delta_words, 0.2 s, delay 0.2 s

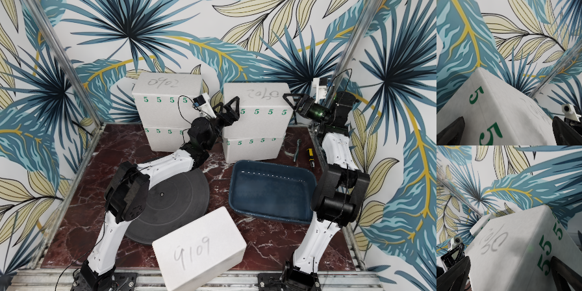R 273 530 657, -74 2 68, 51 67 54, 94. L 46 538 643, 44 -27 86, 54 -68 -49, 94. Camera 877, 1 78 63, 100 -2 0

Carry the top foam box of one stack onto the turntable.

R left 24 up 26 near 18 tipaway 3 ccw 4 L right 17 up 38 near 37 tipaway 3 cw 5 tipright 1
